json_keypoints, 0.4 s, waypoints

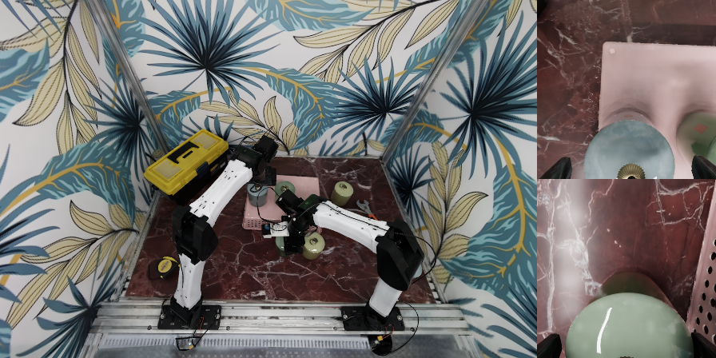R 236 -20 84, -4 25 -97, 100 5 -3, 89. L 428 90 202, 43 0 -90, -2 -100 -1, 88. Camera -97 59 880, 62 -1 -79, 0 -100 2
{"right": {"points": [240.8, -49.9, 200.4, 181.9, -23.0, 85.7, 290.4, -17.1, 82.9]}, "left": {"points": [376.1, 89.9, 310.4, 427.3, 35.6, 202.0, 429.1, 144.0, 202.7]}}

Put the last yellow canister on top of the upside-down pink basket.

{"right": {"points": [292.2, -115.5, 271.7, 246.0, -71.0, 156.5, 352.0, -97.8, 155.6]}, "left": {"points": [322.6, 173.6, 348.1, 368.8, 119.1, 237.2, 371.2, 228.5, 238.5]}}
